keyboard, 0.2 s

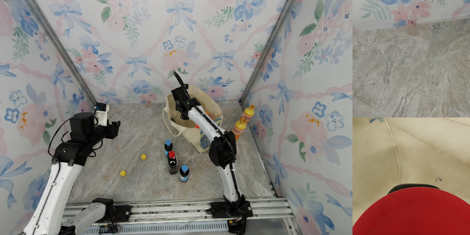R 53 696 636, 12 66 74, 99 -6 -10, 35. L -298 574 409, 13 52 84, 99 1 -15, 56. Camera 918, -1 80 61, 100 1 0

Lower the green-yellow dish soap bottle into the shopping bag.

R> f20 w8 x35 L> x1
